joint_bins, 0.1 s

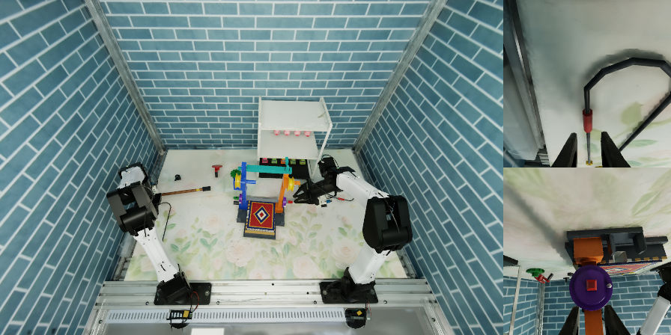R joints 7 103 74 -51 -44 107, 339 -143 110, 3 70 -71, -99 9 5, 25. L joints 28 127 99 -76 -6 16, 314 494 30, -26 -2 -97, 19 -98 -4, 24. Camera -122 58 892, 63 -1 -78, -1 -100 0

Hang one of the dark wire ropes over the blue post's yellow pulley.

128 128 127 128 129 128 69 128 128 126 130 128 128 64
